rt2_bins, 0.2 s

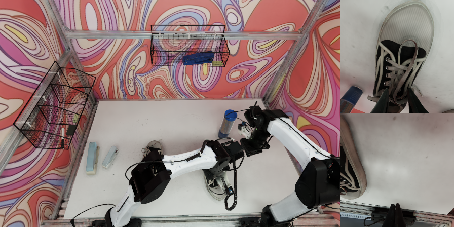R 260 -266 145, -4 0 -100, 19 -98 0, 0. L 205 -109 93, 20 -14 -97, -38 90 -20, 25. Camera -132 95 884, 65 -2 -76, -2 -100 0

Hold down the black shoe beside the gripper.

0 129 150 128 127 133 127 255 122 127 128 121 118 142 255
